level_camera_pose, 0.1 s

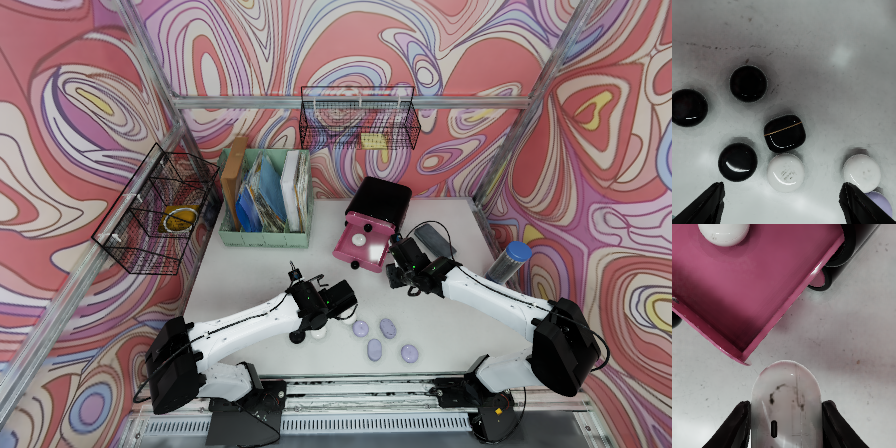R 185 754 439, -12 82 56, 97 -3 25, 41. L -79 747 313, -17 88 44, 89 -6 45, 72. Camera 881, 0 77 64, 100 0 0
R546689360488582556597497525041 L480687328483588544589494545072

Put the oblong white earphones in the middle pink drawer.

R542684369495580560599497512026 L482694325476590537581498558073
